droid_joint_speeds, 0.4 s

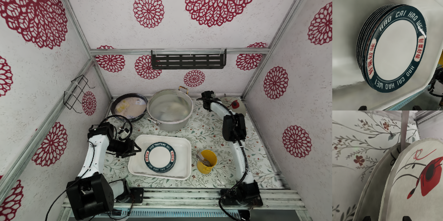R joints 11 151 128 -40 51 -1, 598 -317 56, 46 -70 -55, -22 -69 69, 27. L joints 16 70 53 -80 41 7, 180 243 158, 11 -65 -75, 14 -74 66, 40. Camera -122 61 857, 64 3 -76, 2 -100 -2

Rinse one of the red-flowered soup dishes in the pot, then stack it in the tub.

[0.00, 0.00, 0.02, -0.02, 0.00, -0.01, 1.00, 0.00, 0.00, 0.00, 0.00, 0.00, 0.00, 0.58]
